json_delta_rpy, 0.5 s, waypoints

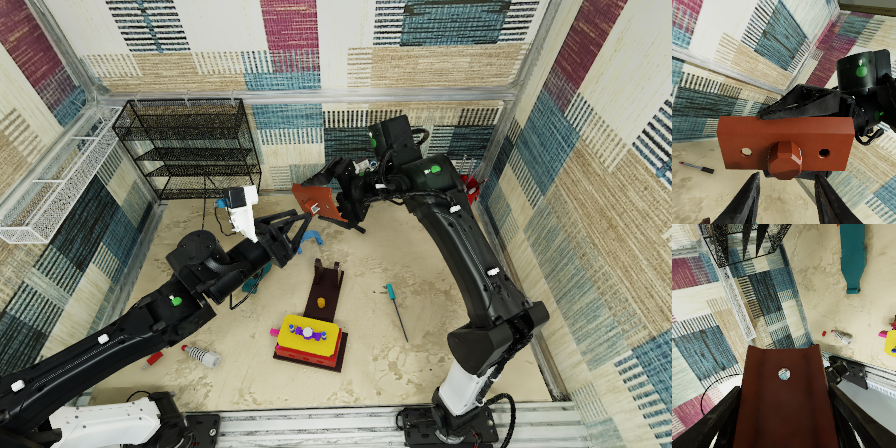R 324 -32 412, 21 86 -47, -34 -39 -86, 72. L 275 0 418, 69 -72 7, -65 -57 51, 43. Camera -122 -65 881, 63 0 -77, -3 -100 -2

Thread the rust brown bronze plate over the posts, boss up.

{"right": {"grip": 0.33}, "left": {"position": {"x": 16.7, "y": -16.1, "z": 1.4}, "rotation": {"roll": 0.8, "pitch": 0.1, "yaw": 0.0}, "grip": 0.45}}
